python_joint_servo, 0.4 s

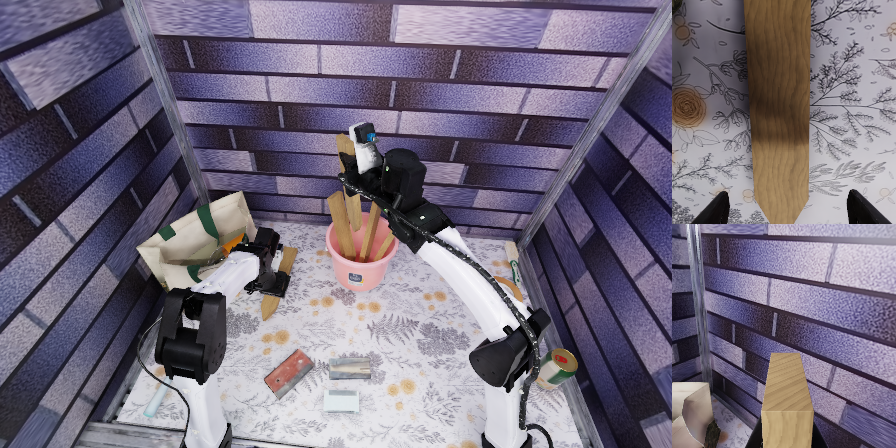R joints 35 114 130 -14 5 -7, 493 20 486, 87 48 3, 48 -87 11, 18. L joints -11 110 83 -47 -1 3, 416 236 70, 27 -1 -96, -21 -98 -5, 72. Camera -115 51 885, 70 -1 -71, -1 -100 1
right.servo_j([0.615, 1.995, 2.267, -0.245, 0.091, -0.116])
right.gripper.move(0.018)
left.servo_j([-0.186, 1.925, 1.449, -0.828, -0.026, 0.044])
left.gripper.move(0.072)

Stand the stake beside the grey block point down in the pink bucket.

right.servo_j([0.622, 1.964, 2.130, -0.020, 0.110, -0.133])
right.gripper.move(0.000)
left.servo_j([-0.179, 1.978, 1.472, -0.830, -0.033, 0.042])
left.gripper.move(0.071)
